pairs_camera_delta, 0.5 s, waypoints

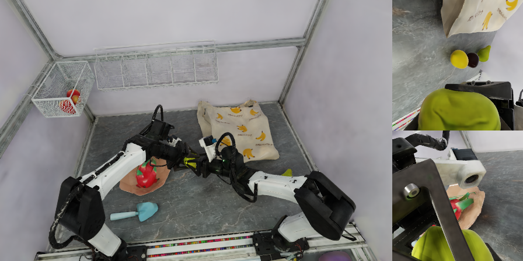R -18 119 796, -88 -15 45, 47 -26 84, 55. L -17 121 793, 79 34 51, 57 -73 -38, 57. Camera 873, -3 -63 -78

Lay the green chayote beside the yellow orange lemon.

R: position x=-2 y=+0 z=-3 rotation rx=+0.4 ry=-1.1 rz=-0.4 grip=-6 | L: position x=+0 y=+1 z=+1 rotation rx=+0.1 ry=-0.6 rz=+0.4 grip=+23
